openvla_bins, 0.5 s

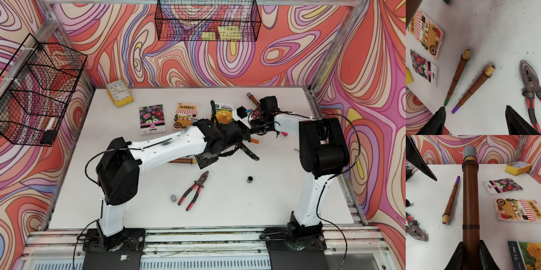R 94 -16 896, -96 15 24, 1 -83 56, 19. L -15 59 831, -22 12 97, 42 91 -1, 66. Camera 854, 1 -57 -82

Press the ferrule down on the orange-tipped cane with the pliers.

128 128 128 128 128 128 0 139 162 134 93 130 67 180
